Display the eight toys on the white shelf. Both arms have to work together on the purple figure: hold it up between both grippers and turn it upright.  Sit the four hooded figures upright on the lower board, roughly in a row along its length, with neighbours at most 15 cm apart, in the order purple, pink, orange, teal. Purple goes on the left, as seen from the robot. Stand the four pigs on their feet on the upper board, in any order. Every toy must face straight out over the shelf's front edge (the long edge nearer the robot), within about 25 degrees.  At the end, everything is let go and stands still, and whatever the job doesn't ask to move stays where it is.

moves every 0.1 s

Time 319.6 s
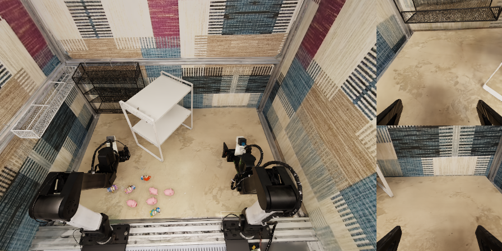C551 R559693375492517598600504507095 L402701373478541589597510520094

R491500498500497503494 L499504498496500499494
R483500496500494506494 L499508497492501498494
R470500493499490510488 L498511494486501496488
R458499489499486514488 L497510493483501494488
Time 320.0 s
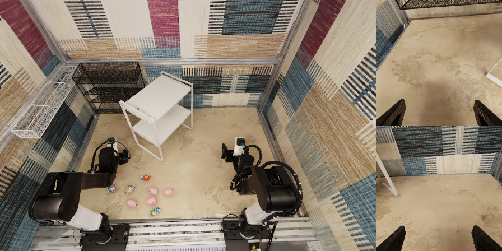C551 R555693374487518597599509511082 L402706371478551583598512519083

R465497491499488512488 L499501498489501494488
R465495490500487514488 L500503494487501493488
R462491489500486515488 L501508489483501492488
R465491489500487513488 L500504491486501493493
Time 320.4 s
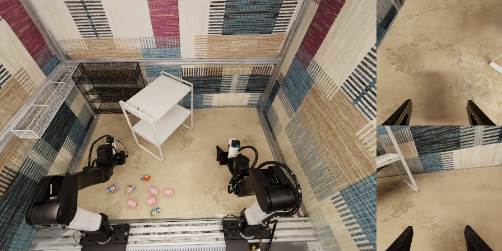C551 R544695371473520594595521523064 L401709368481564575598509517068

R461488488500485515488 L500502489485500492500
R460485486500485516488 L501503486483501492500
R465486487501487514488 L501501488485500493500
R463484486501486515492 L501501486484500492500
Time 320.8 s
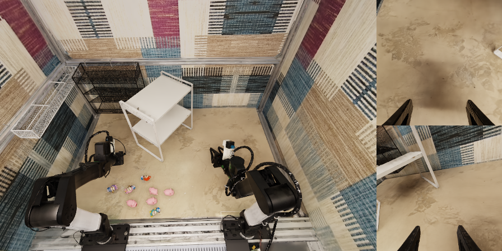C551 R533694368459519589588533533046 L400710365485576563599506515067

R461482485500485516500 L501502482482500492500
R466482487501487514500 L500500485485500493500
R463480485500485515500 L501501482483500492500
R462477485500485517500 L503504477480500491500
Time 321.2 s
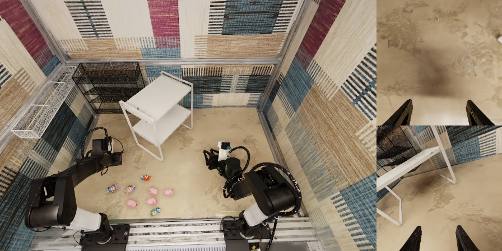C551 R523693363447517583579545541045 L400711361490585551599502515067

R466477487501486515500 L503503480482500492500
R464474486501485515500 L503505476481500492500
R462473485501485516500 L504506470478501491500
R466474487501486514500 L503504474481501492500
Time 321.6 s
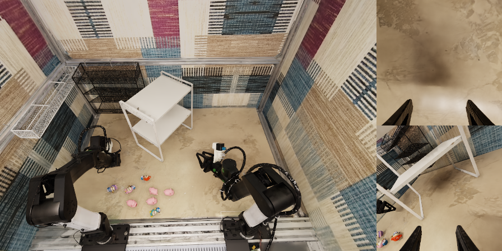C551 R513691358434514574567556549045 L399711356496593536599498517067

R464471485501485516500 L503502472480501492500
R463471484499484516500 L504501468478501491500
R467474485500486514500 L504501472481501492500
R466473483499485515500 L505499469480501492500
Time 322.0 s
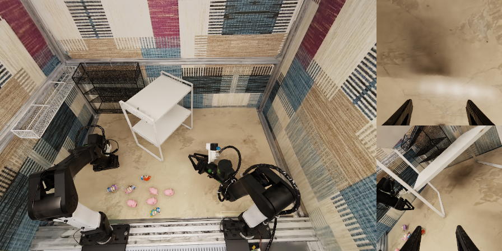C551 R504687353424508564553565554045 L399712350501598521598495518067

R465472481498485515500 L506498465478501491500
R468474484499486514500 L505497470480501492500
R467470482499485514500 L505495467479500491500
R467470481497484515500 L506493464477500491500
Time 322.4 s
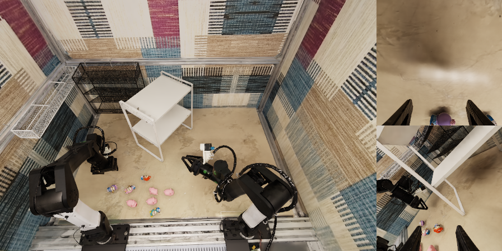C551 R494683348416503554538573556045 L399711343507600505598492519067

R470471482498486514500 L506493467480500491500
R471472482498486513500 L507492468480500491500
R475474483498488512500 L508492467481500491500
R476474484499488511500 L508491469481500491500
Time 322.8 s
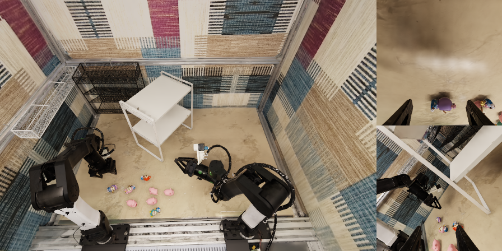C551 R486678343410497543524579556045 L399710338512599491597490521067

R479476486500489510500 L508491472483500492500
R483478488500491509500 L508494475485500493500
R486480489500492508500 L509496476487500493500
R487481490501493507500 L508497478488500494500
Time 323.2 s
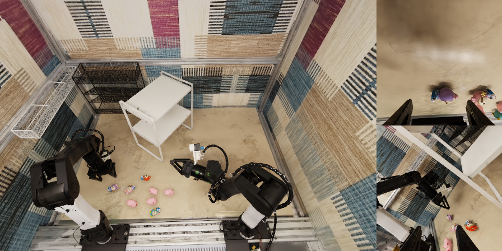C551 R482676340407493537516583554045 L400710334515597483597489522067

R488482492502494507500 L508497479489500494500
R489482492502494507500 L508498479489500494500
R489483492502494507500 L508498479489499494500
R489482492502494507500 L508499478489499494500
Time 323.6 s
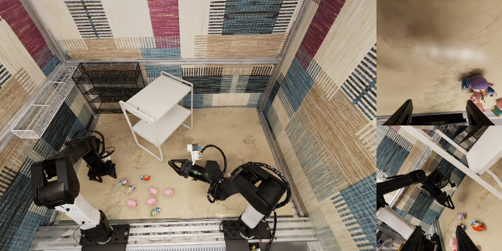C551 R480675338406491534511584553045 L400710332517596480597488522067

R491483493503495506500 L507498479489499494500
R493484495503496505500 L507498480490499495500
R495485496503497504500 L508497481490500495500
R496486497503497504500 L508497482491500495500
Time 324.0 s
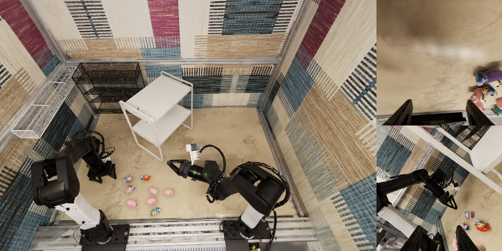C551 R479674337406490532509585552045 L400711332517596479597488523067

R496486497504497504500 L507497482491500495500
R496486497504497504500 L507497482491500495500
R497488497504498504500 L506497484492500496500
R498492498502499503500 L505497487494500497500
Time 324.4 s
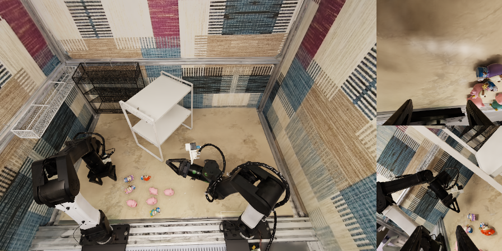C551 R478671337406487530506583555045 L401710329520594474596486523067

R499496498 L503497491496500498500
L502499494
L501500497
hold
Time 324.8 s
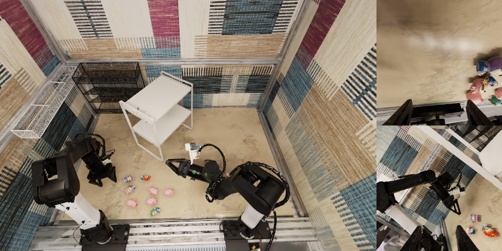C551 R478670336406485529504583555045 L402710327522593471596485524067

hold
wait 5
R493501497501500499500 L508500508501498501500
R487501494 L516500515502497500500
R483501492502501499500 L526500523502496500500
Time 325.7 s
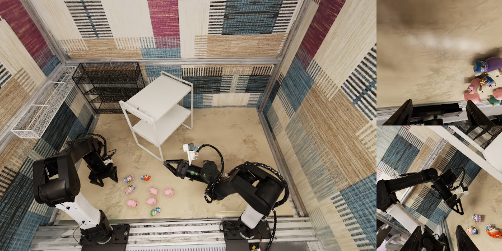C551 R475669334405485527503583556045 L405710328522593470596485524067

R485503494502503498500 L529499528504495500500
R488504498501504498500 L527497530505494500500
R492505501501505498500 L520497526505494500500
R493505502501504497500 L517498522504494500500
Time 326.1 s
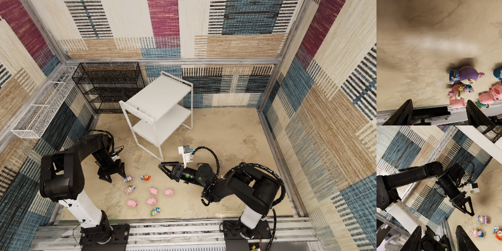C551 R470669332405484528503582557045 L413710333523593471595484526067

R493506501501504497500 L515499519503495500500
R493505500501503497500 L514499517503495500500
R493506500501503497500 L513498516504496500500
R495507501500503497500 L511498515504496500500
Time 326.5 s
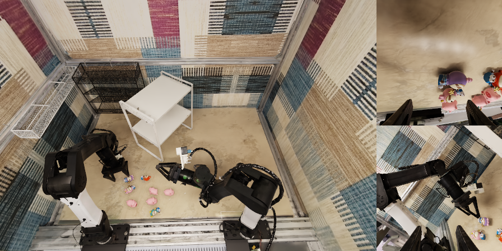C551 R468669331406483529503582558045 L416711335524593472595484528067

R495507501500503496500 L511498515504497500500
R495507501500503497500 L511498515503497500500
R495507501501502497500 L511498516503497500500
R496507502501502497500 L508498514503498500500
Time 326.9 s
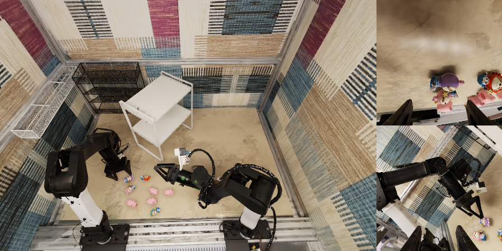C551 R466669330406484530504581558045 L419711336525593472594484529067

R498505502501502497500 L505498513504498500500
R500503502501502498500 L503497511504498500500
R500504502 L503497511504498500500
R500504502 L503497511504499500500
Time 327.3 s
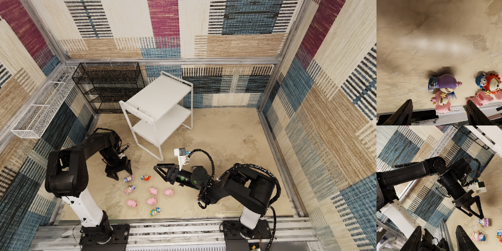C551 R466670330406484531505581558045 L420711337525593472594484530067

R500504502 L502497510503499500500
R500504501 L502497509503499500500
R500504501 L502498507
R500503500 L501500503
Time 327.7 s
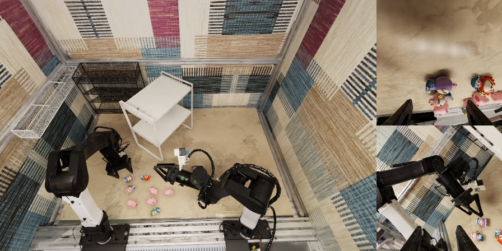C551 R466670331406485531507581559045 L420711339525593475594483531067

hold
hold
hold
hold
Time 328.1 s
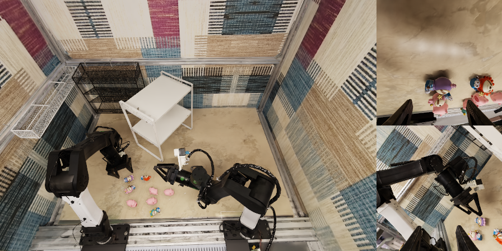C551 R466671331406486532507581559045 L420710339525594475594483531067

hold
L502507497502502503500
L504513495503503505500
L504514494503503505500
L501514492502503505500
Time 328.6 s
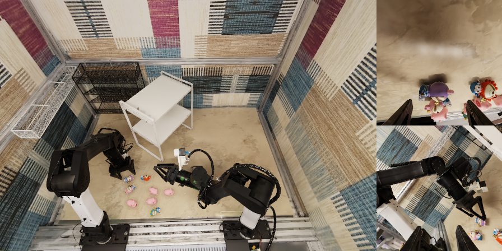C551 R466671331406486532507581559045 L423714338523594475595484528067

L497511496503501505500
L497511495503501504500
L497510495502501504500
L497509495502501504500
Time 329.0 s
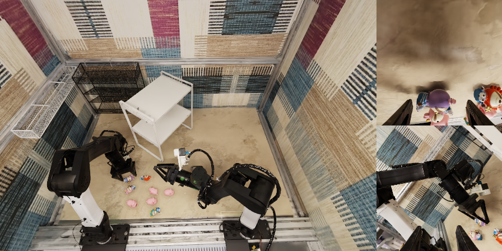C551 R466671331406486532507581559045 L423717338522595477595485527067

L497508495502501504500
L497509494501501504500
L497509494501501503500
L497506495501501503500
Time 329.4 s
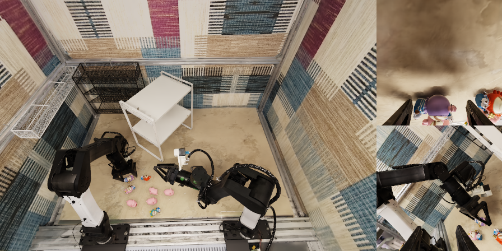C551 R466671331406486532507581559045 L424719338521595478595485527067

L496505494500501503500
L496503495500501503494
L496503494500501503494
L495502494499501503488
